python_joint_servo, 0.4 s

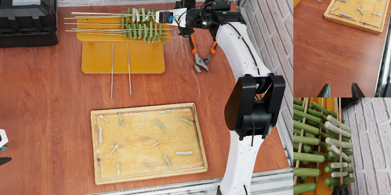R joints 3 129 116 -31 -43 -88, 579 -161 186, 48 70 -52, 74 0 68, 1. L joints 35 59 47 -86 44 102, 157 267 164, 30 -64 -71, -90 -43 1, 27. Camera -4 -5 872, 40 -11 -91, -5 -99 10
right.servo_j([0.057, 2.260, 2.024, -0.549, -0.745, -1.527])
right.gripper.move(0.001)
left.servo_j([0.604, 1.031, 0.814, -1.505, 0.771, 1.787])
left.gripper.move(0.027)

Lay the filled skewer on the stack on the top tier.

right.servo_j([0.054, 2.262, 2.034, -0.535, -0.768, -1.535])
right.gripper.move(0.015)
left.gripper.move(0.028)
